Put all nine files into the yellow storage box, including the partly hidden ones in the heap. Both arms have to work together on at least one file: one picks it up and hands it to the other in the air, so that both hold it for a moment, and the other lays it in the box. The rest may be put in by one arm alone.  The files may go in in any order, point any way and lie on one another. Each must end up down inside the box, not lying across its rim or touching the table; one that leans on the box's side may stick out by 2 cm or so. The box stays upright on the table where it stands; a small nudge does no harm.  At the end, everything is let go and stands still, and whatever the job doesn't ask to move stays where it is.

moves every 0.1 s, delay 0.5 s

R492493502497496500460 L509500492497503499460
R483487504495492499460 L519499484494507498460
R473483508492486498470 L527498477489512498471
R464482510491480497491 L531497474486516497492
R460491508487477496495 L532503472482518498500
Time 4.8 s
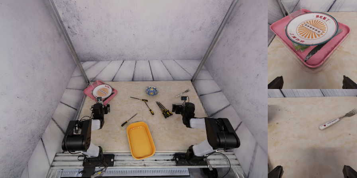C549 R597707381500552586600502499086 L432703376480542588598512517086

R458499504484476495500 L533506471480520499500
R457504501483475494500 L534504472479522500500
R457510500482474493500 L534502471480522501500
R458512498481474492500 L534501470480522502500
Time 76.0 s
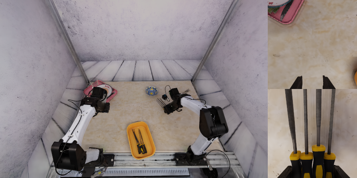C549 R573712371488598517587502550056 L449678353504590543599501489028

R500487504503501501490
R499488504503501501490
R499492503
R500498501
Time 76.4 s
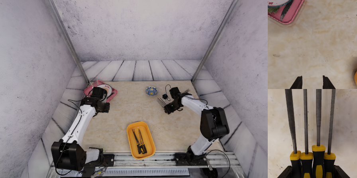C549 R573710369489598515587503550056 L449678353504590543599501489028

hold
hold
hold
hold
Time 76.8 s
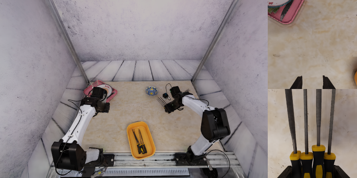C549 R573707370488598517587502550056 L449678353504590543599501489028

hold
hold
hold
hold
hold
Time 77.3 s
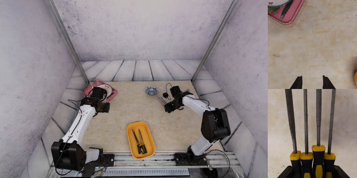C549 R573706370488598518587502550056 L449678353504590543599501489028

R505489503
R511476506
R506461499500501500490
R500454488500502499490
R488467471499502499490
R480479461498504499490
R475490459498504498490
R476501459497506497490
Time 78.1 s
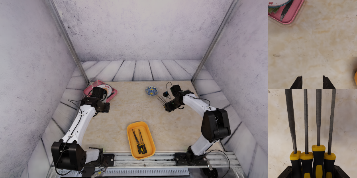C549 R573702371487598518587502549056 L449678353504590543599501489028

R479505462497508497490
R479504464498508497490
R479501466500509498490
R479500467501509498490
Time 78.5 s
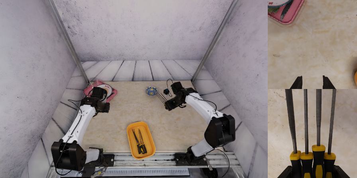C549 R568691365486597520587503548056 L449678353504590543599501489028

R479501467501509497490
R480502468501510497490
R480503468501510497490
R481503469501510497490
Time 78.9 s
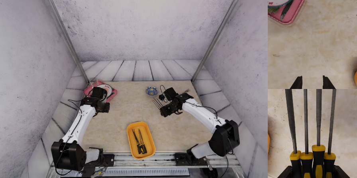C549 R558691352486598517588504547056 L449678353504590543599501489028

R481501470501511497490
R481501471502511497490
R481500471502511497490
R479500473503511497490
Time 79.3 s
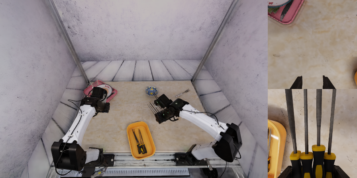C549 R548691340487598517589504544056 L449678353504590543599501489028

R478499475503511497490
R476500476504510497490
R476501476504510497490
R476501476504510497490
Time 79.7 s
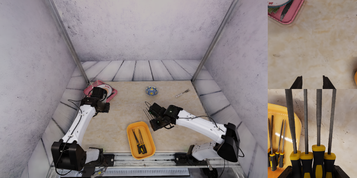C549 R539692327488598516591505541056 L449678353504590543599501489028

R476500476504510497490
R477505477504510497490
R478511477505510497490
R480515479505510497490
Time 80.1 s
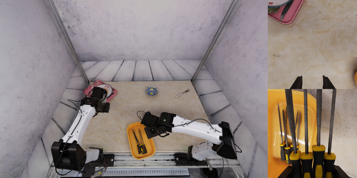C549 R530691315489598516593505537056 L449678353504590543599501489028

R486526488505508497490
R491534497506506498490
R494539504506505499490
R498530507506503498490
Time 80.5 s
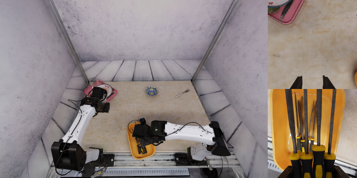C549 R521692304490598516594505532056 L449678353504590543599501489028

R497527507506502499490
R497524508506501500490
R500526507506500499490
R501525507506500498490
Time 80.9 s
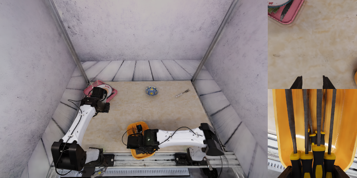C549 R516700297492598516596503527056 L449678353504590543599501489028

R500520507506500498490
R500517508506500498490
R501515508506500498490
R503516508506500497490
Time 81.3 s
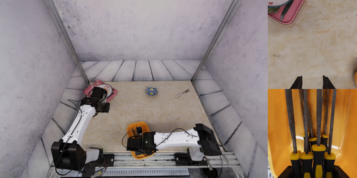C549 R516707297492598516597503525055 L449678353504590543599501489028

R504516508505500497490
R505517507505500497490
R505515507505500497490
R505512507505500496490
